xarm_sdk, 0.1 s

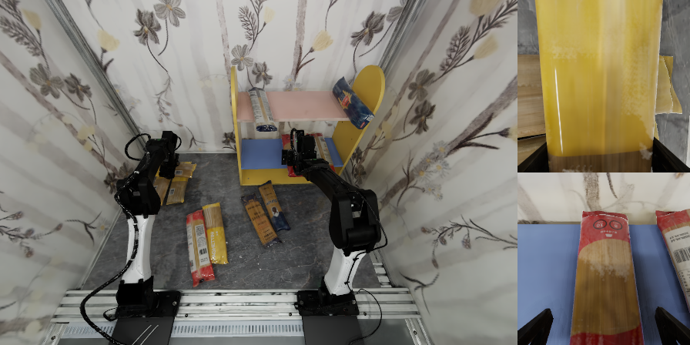R 553 -238 188, 82 4 -57, 4 -100 -1, 93. L 566 383 63, 25 31 -92, 97 -1 26, 84. Camera -58 -61 800, 64 -1 -77, -1 -100 1
right.set_servo_cartesian([553.0, -238.3, 187.8, -179.4, -54.9, 1.8])
right.set_gripper_position(840)
left.set_servo_cartesian([565.7, 383.1, 62.8, 164.4, -17.8, 94.1])
left.set_gripper_position(756)

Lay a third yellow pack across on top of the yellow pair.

right.set_servo_cartesian([497.0, -244.2, 191.8, -180.5, -47.3, 2.6])
right.set_gripper_position(849)
left.set_servo_cartesian([581.4, 386.2, 59.0, 160.2, -16.9, 95.8])
left.set_gripper_position(695)
